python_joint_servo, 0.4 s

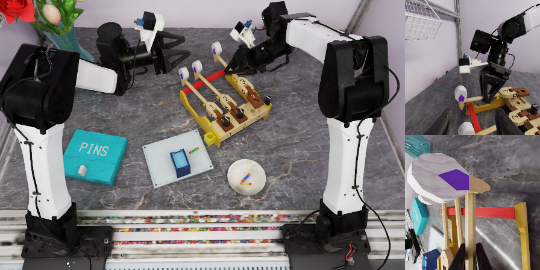R joints 11 127 103 -48 -44 -3, 461 -96 100, 9 72 -69, 38 -66 -64, 10. L joints -14 123 69 58 61 -3, 465 40 189, 26 -96 3, -96 -26 1, 50. Camera -120 2 709, 51 -2 -86, -1 -100 1
right.servo_j([0.191, 2.223, 1.806, -0.840, -0.765, -0.059])
right.gripper.move(0.010)
left.servo_j([-0.242, 2.154, 1.209, 1.015, 1.060, -0.054])
left.gripper.move(0.050)

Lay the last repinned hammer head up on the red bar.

right.servo_j([0.182, 2.289, 1.793, -0.805, -0.855, -0.098])
right.gripper.move(0.000)
